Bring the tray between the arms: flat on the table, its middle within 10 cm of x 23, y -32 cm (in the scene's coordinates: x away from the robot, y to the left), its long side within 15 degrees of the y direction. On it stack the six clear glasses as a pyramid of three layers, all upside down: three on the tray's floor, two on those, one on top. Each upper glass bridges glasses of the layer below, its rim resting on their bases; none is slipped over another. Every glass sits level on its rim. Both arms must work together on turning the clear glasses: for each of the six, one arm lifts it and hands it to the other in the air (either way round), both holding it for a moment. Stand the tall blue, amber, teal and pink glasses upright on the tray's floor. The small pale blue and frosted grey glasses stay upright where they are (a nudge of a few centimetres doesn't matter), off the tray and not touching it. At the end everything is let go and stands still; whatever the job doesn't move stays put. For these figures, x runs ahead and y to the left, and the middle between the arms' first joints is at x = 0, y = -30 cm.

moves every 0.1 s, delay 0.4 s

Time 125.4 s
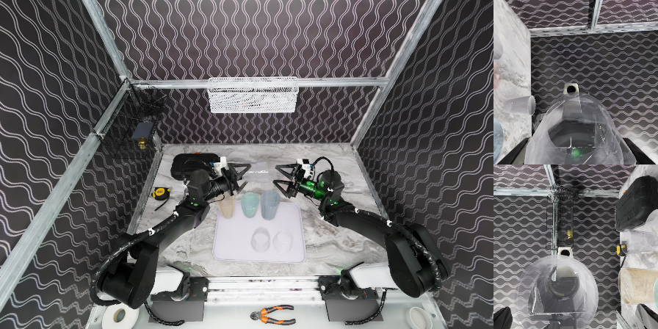C551 R526655364412500547503600506093 L499650362585501553502400498071

R502511501518481483500 L485545470501498531500
R501517503517482482500 L484546470501498532500
R501518503516482482500 L483544471502497532500
R501519504516482482500 L481541472504497533500
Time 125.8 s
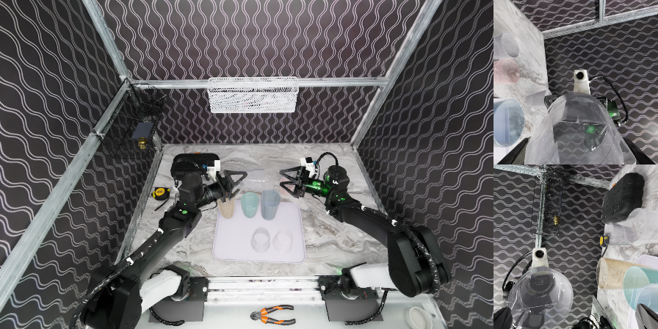C551 R530658363407508536515597517093 L495649353583511554519402490071

R501520505516482482500 L480538473505497533500
R501522504516482482500 L479537476505497533500
R502522504515483482500 L478536479505497533500
R501522503515483482500 L477535482506497533500
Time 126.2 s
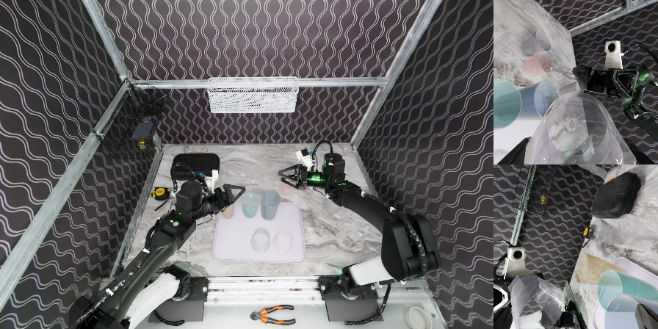C551 R530661366405519524527588538093 L491656343577529557544411486071

R501522504515483482500 L475533484506498533500
R501522505515483481500 L475532487506499532500
R502522506514484481500 L474532490506500532500
R502522506514484481500 L477533494505502532500
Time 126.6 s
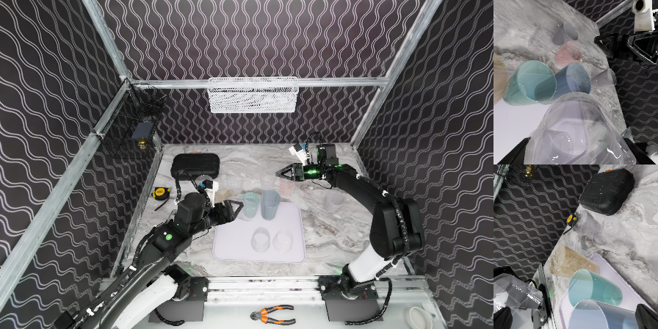C551 R530665372406532514534574558093 L487663334566545560567428480071

R501522505513484481500 L478533496504503531500
R500522506513483481500 L483535498503505530500
R500522507513483480500 L488536499502507528500
R501522507513483480500 L497540497499509528500
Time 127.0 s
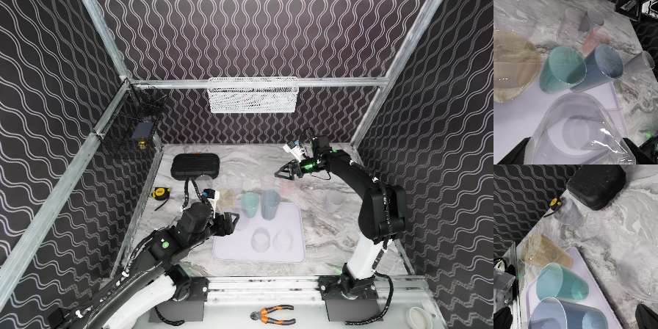C551 R530671378413548509537553576093 L482671328551558563584453474071

R502522507512483480500 L504544495497510527500
R502522507511483480500 L510546492494510526500
R502523506510484481500 L511543491493509523500
R502519500506488485500 L506531494495506517500
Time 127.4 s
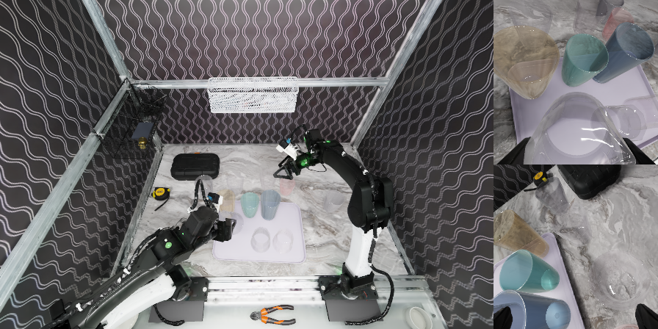C551 R529676384421561507532532589093 L480677328541566563591474467071

R503517497504490486500 L505524496496505513500
R503515498503491488500 L506516497497504510500
R501513500503491489500 L508517497496505510500
R500513499502492491500 L507516497496504509500
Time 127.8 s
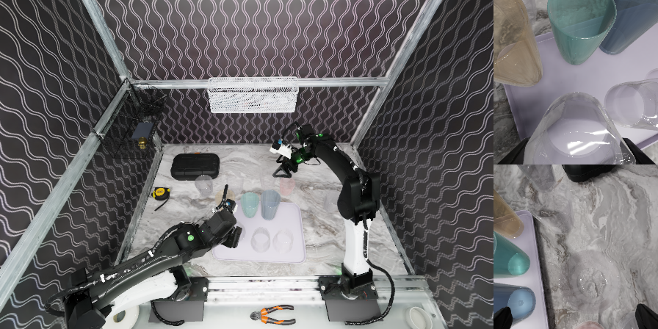C551 R529681389431572507524514596093 L485689325532578553591491459071

R500512496500494493500 L503512498498503507500
R500511495499494493500 L501508498499502505500
R500510496499495493500 L499506499499502504500
R499510498500494493500 L498505500500501503500
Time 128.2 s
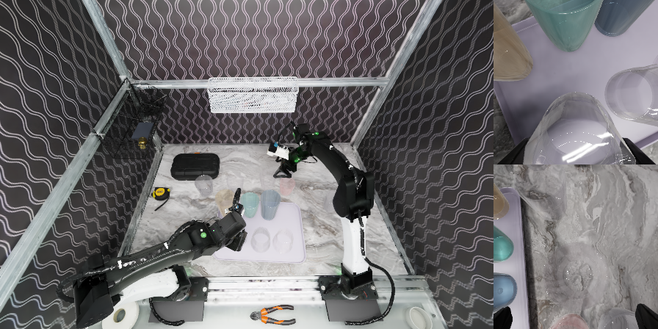C551 R530684392439579508517503599093 L487695323527584548589497455071

R499511496500494493500 L498505500500501503500
R499512497500494493500 L498506500499501503500
R499510495498495494500 L498506500499501504500
R499508494497497496500 L498505500499501503500
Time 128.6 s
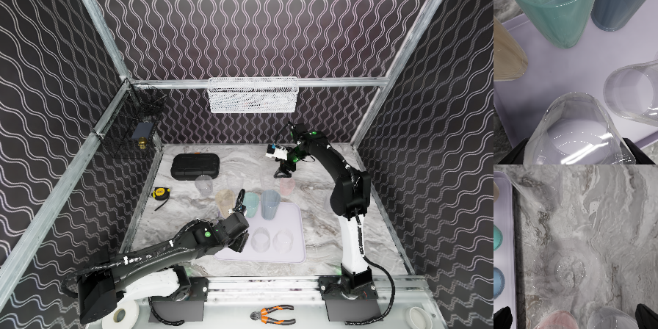C551 R530686393443582509513498599093 L488695323527584547589498454071

R499506492496498497500 L498502499
R499505490495498498500
R499504490495499499500
R498504490495499499500
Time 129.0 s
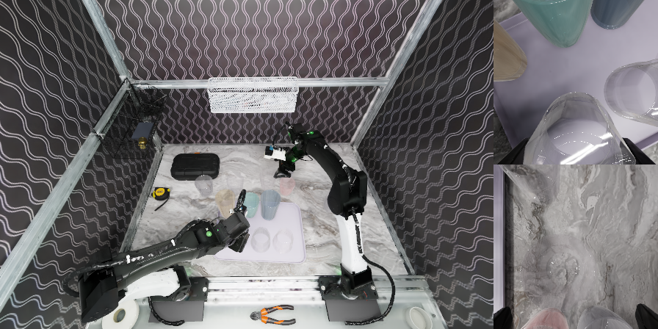C551 R530688395447584510509494599093 L488697323526585546588499453071

R498504491496499499500
R498503494497499500500
R499502497
hold
